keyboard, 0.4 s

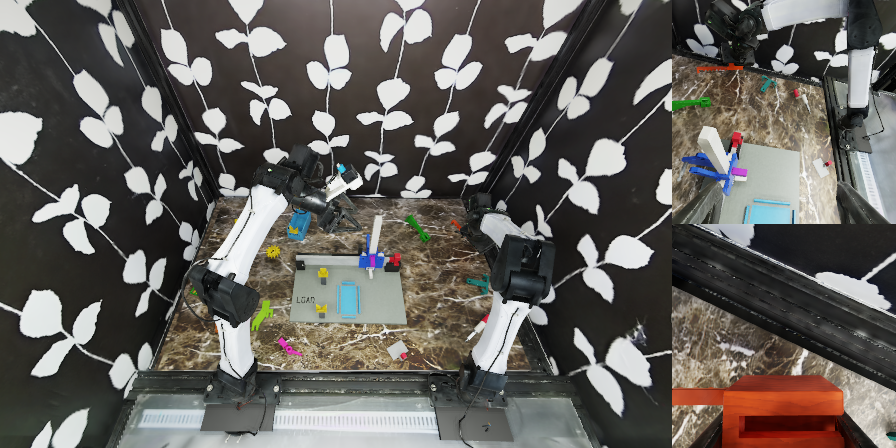R 527 811 582, 43 86 25, 43 5 -90, 60. L 50 515 440, 88 47 -9, 5 -27 -96, 73. Camera 883, 1 77 63, 100 -1 0

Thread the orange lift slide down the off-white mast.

R> a34 r46 w14 i3 q11 l4 x41 L> a1
